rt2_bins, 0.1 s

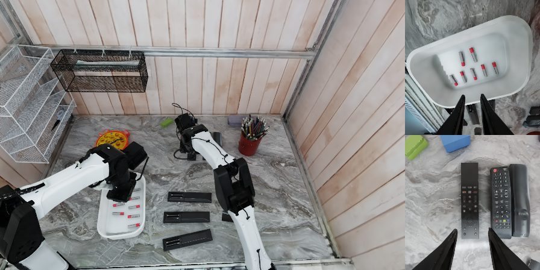R 513 -69 62, 45 -1 -89, -2 -100 0, 53. L 255 157 113, 1 8 -100, 99 -14 -1, 27. Camera -86 -97 879, 64 -1 -77, 2 -100 3

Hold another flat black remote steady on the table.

0 126 128 129 128 129 130 108 128 128 128 128 128 128 181
